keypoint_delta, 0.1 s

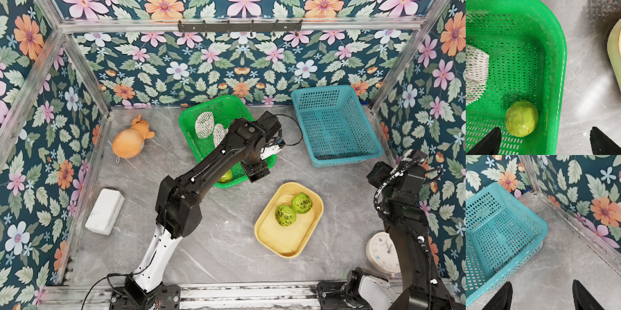R 467 771 419, 32 53 79, 83 25 -50, 57. L 55 814 460, 5 98 19, 47 15 -87, 85. Camera 965, 0 85 53, 100 0 0

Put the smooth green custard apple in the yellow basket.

R500500500496498502504501498 L500504500497502492495500501
